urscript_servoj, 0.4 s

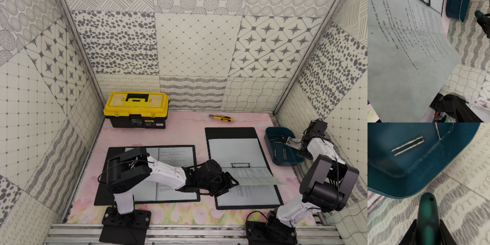R joints -25 91 65 -28 16 -91, 348 -517 148, 38 -48 -79, 75 -34 57, 26. L joints -70 96 47 17 6 -87, 138 -132 122, 18 -83 -52, 15 -50 85, 62. Camera -208 67 902, 66 4 -75, 8 -100 3
servoj([-0.4373, 1.5898, 1.1273, -0.4940, 0.2707, -1.5892]) # right
rq_move(182) # right
servoj([-1.2283, 1.6791, 0.8201, 0.2954, 0.1027, -1.5254]) # left
rq_move(83) # left

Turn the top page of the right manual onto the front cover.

rq_move(255) # right
servoj([-1.1397, 1.6439, 1.0225, -0.0292, 0.0834, -1.4943]) # left
rq_move(84) # left
